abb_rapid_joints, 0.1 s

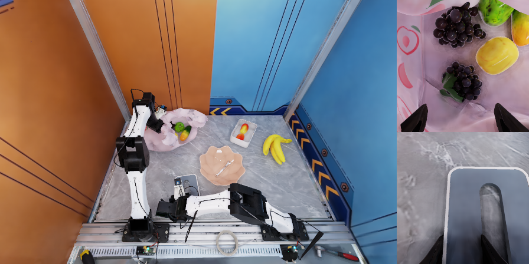R joints 83 135 97 -39 41 69, 164 163 14, 67 11 -74, 17 -99 1, 44. L joints 2 131 128 -71 0 33, 507 321 152, 29 2 -96, -50 -85 -17, 82. Camera -142 78 876, 65 -1 -76, -1 -100 0
T_ROB_R: MoveAbsJ [83.3,135.1,97.3,-38.9,40.7,68.7], vmax, fine, tool0;
T_ROB_R: g_MoveTo 43.9;
T_ROB_L: MoveAbsJ [1.7,130.5,127.6,-70.5,0.5,33.5], vmax, fine, tool0;
T_ROB_L: g_MoveTo 81.8;

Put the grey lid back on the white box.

T_ROB_R: MoveAbsJ [83.3,134.3,99.6,-42.5,40.4,68.8], vmax, fine, tool0;
T_ROB_R: g_MoveTo 38.7;
T_ROB_L: g_MoveTo 81.4;
